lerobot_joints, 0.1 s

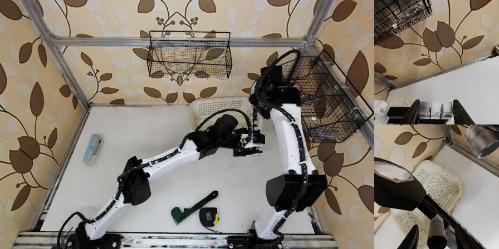R joints 0 100 116 -66 10 50, 438 -336 320, 62 -18 -77, -67 -64 -39, 45. L joints -58 143 139 -20 26 36, 300 -318 246, 7 -94 -33, -91 8 -41, 40. Camera -116 -59 889, 63 1 -78, 1 -100 -1
{"right_j1.pos": -0.4, "right_j2.pos": 100.1, "right_j3.pos": 115.8, "right_j4.pos": -66.0, "right_j5.pos": 10.3, "right_j6.pos": 50.0, "right_grip.pos": 49, "left_j1.pos": -58.2, "left_j2.pos": 143.0, "left_j3.pos": 139.3, "left_j4.pos": -19.6, "left_j5.pos": 25.7, "left_j6.pos": 36.1, "left_grip.pos": 43}

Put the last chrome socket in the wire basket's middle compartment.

{"right_j1.pos": -0.4, "right_j2.pos": 99.3, "right_j3.pos": 115.3, "right_j4.pos": -65.0, "right_j5.pos": 11.0, "right_j6.pos": 50.1, "right_grip.pos": 50, "left_j1.pos": -58.2, "left_j2.pos": 143.0, "left_j3.pos": 139.3, "left_j4.pos": -19.6, "left_j5.pos": 25.7, "left_j6.pos": 36.1, "left_grip.pos": 0}
